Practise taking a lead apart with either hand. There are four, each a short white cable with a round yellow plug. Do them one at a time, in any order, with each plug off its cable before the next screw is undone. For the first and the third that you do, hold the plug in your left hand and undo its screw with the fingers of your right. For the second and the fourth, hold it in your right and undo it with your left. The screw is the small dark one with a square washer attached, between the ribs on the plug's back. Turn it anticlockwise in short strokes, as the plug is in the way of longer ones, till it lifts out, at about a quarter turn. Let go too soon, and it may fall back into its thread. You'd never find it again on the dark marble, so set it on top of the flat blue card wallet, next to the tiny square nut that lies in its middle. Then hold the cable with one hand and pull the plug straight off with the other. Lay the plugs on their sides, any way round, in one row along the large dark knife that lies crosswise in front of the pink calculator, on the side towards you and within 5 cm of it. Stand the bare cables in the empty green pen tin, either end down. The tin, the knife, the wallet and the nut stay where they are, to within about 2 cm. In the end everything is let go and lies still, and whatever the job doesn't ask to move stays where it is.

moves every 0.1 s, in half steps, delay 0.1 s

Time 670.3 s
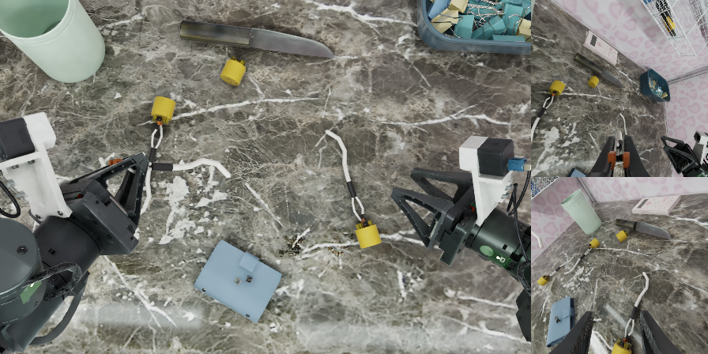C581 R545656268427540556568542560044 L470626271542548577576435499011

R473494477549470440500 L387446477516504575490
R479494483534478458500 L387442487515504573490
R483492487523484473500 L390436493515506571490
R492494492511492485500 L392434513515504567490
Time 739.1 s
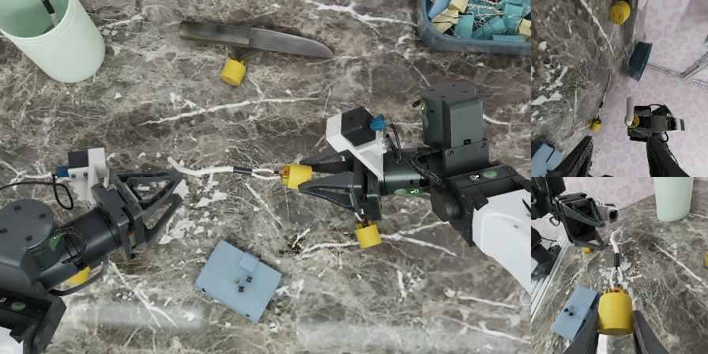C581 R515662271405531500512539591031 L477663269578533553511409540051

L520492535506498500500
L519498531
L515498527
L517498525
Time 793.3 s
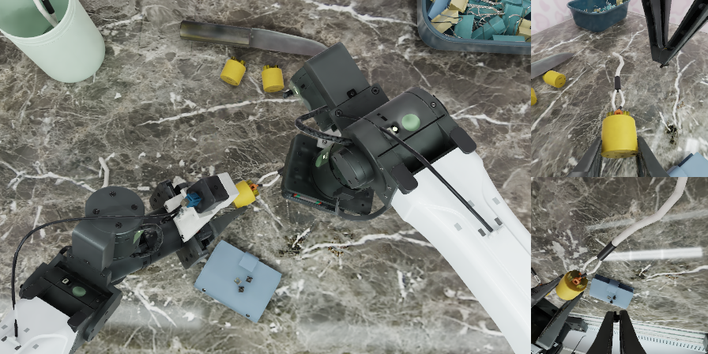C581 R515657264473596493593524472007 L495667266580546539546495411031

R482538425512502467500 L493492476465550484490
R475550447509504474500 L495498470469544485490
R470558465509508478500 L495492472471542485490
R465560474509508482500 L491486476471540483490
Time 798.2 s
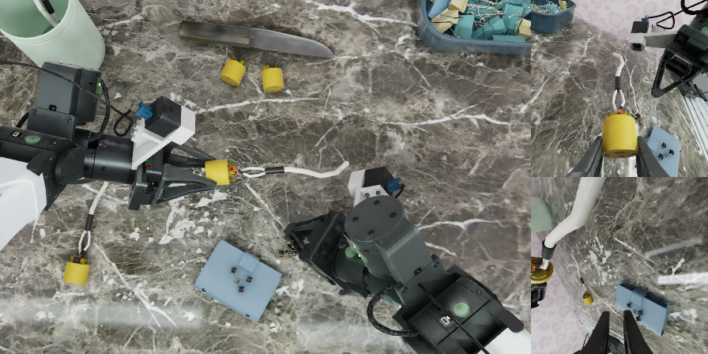C581 R513666255438570535554571454014 L488661272594534490503463407031

R555414553538524590500
R556428543536522578500
R539446528529514557500
R529470517518508539500
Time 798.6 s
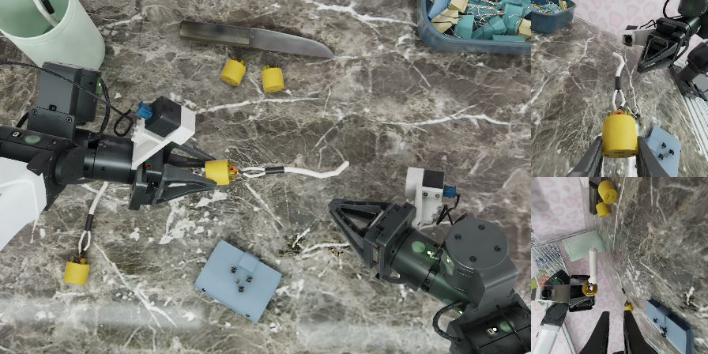C581 R526664262427540556514588455014 L488661272594534490503463407031

R510466508515500525500
R502462504515498517500
R496462498515496511500
R498472496510496508500
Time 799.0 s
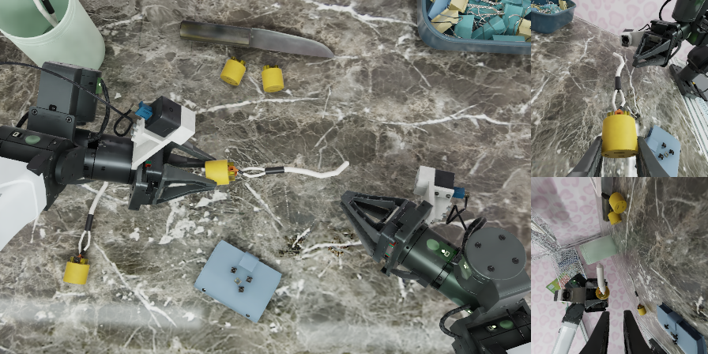C581 R529663264426531560503590457014 L488661272594534490503463407031

R500480494508496506500
R500480494508496506500
R500482494508496506500
R500484496506498504500
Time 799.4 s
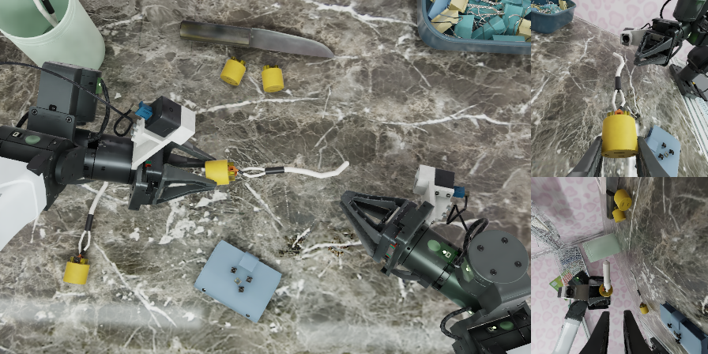C581 R528662264425528560502591459014 L488661272594534490503463407031

R500490500
R500494500
hold
R502504500
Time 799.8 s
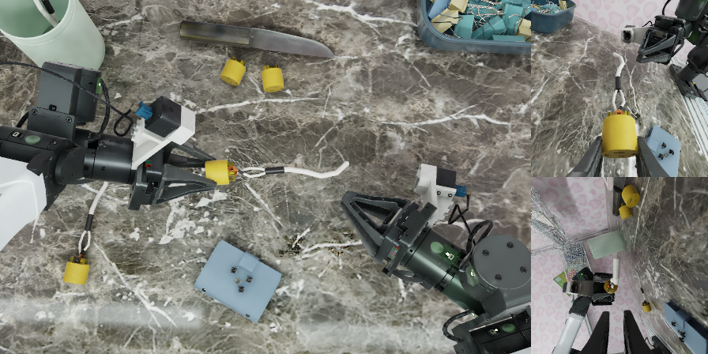C581 R528660264424525560501592462014 L488661272594534490503463407031

R502504500
R502504500
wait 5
R500502500498500500538
R500504500498500500538
R500502500498500500519
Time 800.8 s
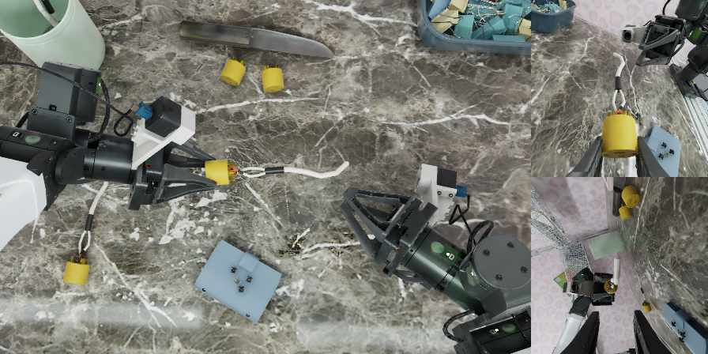C581 R528660264424525560501592462042 L488661272594534490503463407031

hold
hold
hold
R494504506
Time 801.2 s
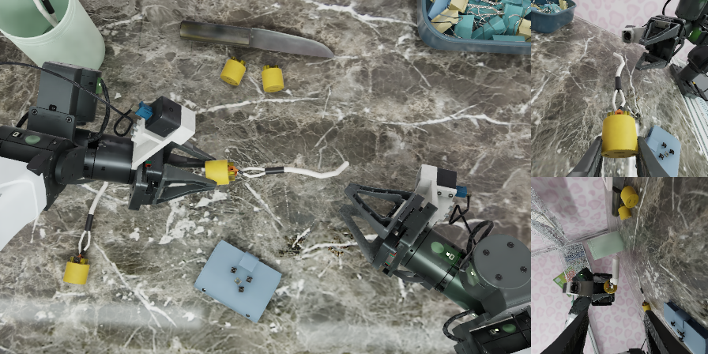C581 R528660264424526560501592461052 L488661272594534490503463407031

R491506514
R483510527
R476506539
R478490539510502502500
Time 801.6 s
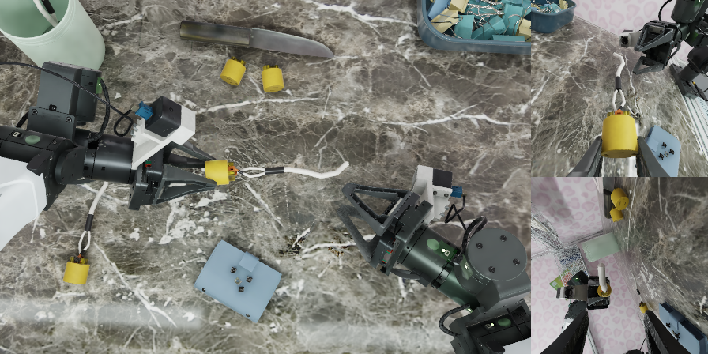C581 R528664265424529559501590457052 L488661272594534490503463407031

R478484537512502501500
R479484531512502501500
R482488533510502502500
R481490529508502502500
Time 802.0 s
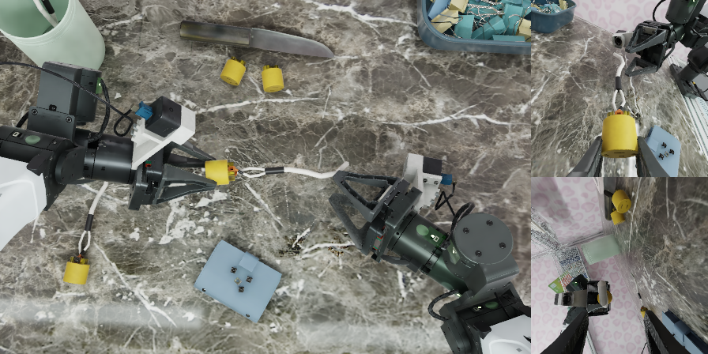C581 R526665269424528559501591458052 L488661272594534490503463407031

R485490525508502502500
R483488525508500502500
R483490525508500502500
R483492525508500502500
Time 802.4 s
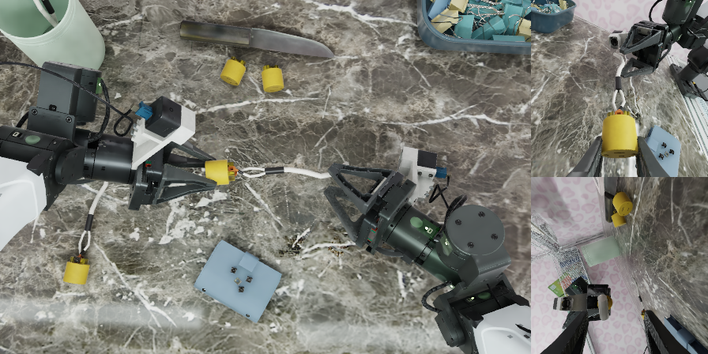C581 R524665271424528559501591458052 L488661272594534490503463407031

R485490519508502502500
R489488515506502502500
R491486512506502502500
R491486512506500502500
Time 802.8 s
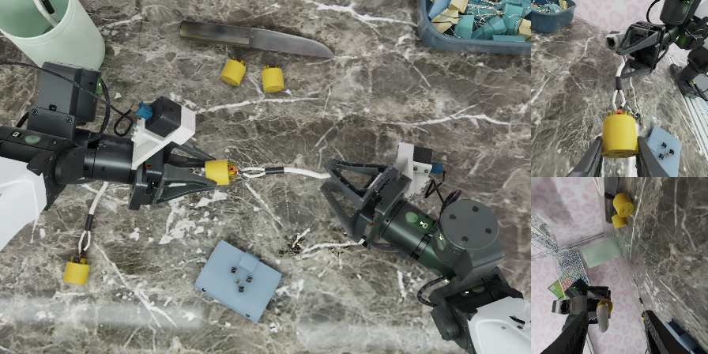C581 R523666272424528559501591458052 L488661272594534490503463407031

R491486512508500500500
R491488512508500500500
R492492508
R496496504
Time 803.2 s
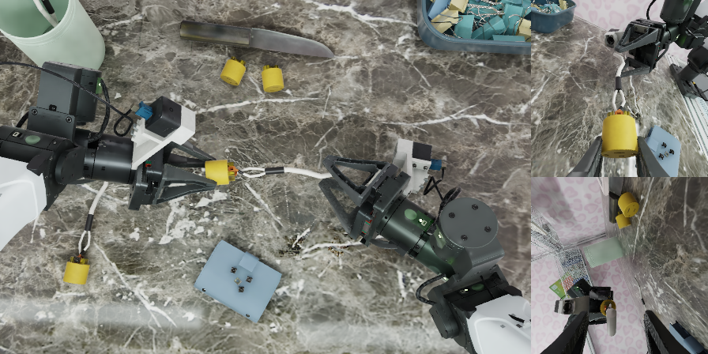C581 R522664274424526560501592460052 L488661272594534490503463407031

hold
hold
hold
hold
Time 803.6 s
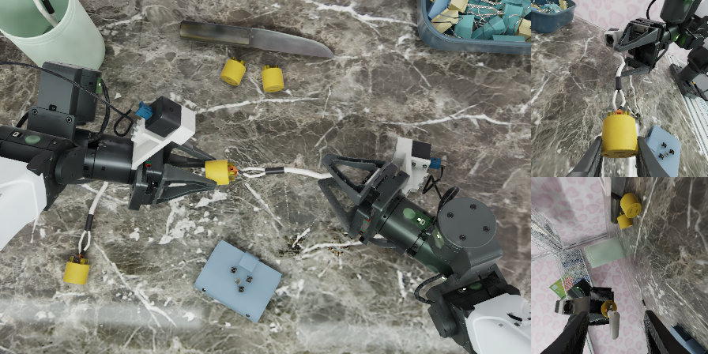C581 R522664274424526560501592461052 L488661272594534490503463407031

hold
hold
R500500500500500500460
R500500500498500500460
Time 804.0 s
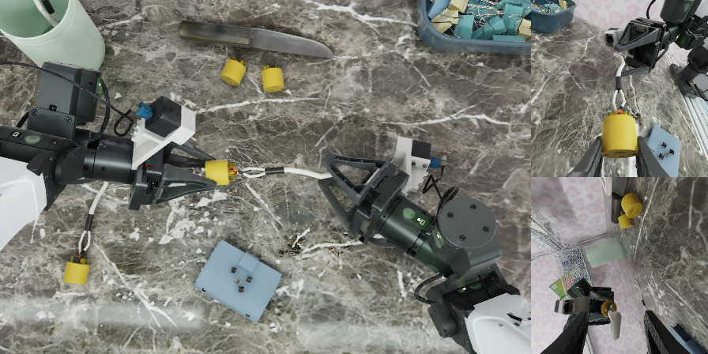C581 R522664274424526560501592462042 L488661272593534490503463407031

R500500500498500500467
R500500500498500500487
R500502498498500500495
R500502498
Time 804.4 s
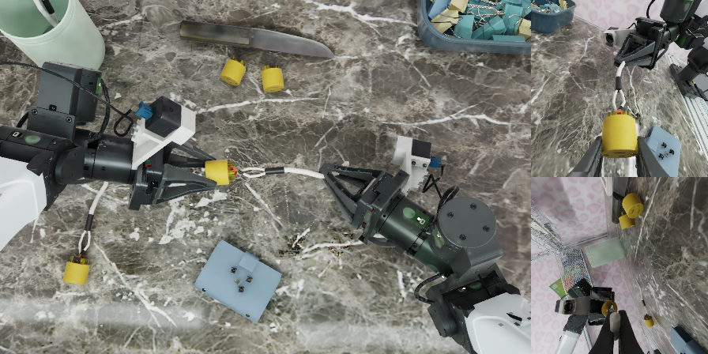C581 R522664274424526560501592462005 L488661272593534490503463407031

R500502500
R502502500 L496502496
R504502500 L492502492
R510502500 L482502491
R516502501 L471504487
R518502501 L465504488
R522500503 L461502490
R526500507 L462500492
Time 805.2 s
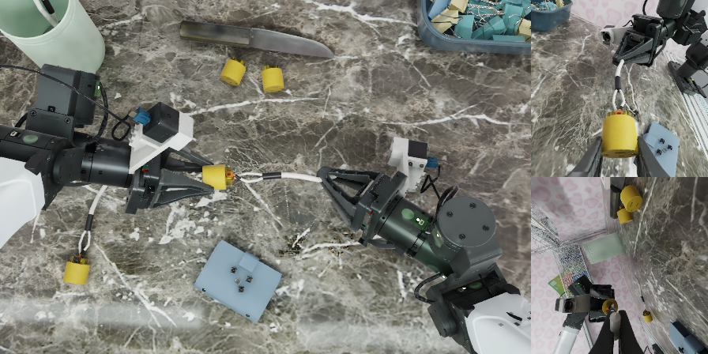C581 R521664273422526557502592461005 L487662270593534488501464407031

R533502512500508498496 L460500498
R535502512500510498496 L462498500
R524498507502506500496 L470496499
R516496501 L480494499
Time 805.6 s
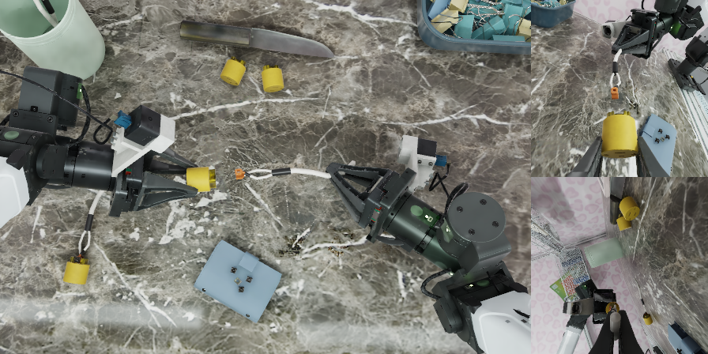C581 R525664274424526559501592460005 L482662270593535489503463407031

R514496499 L484494503
R514496497 L482496507
R510496496 L486500507
R508496496 L488502505
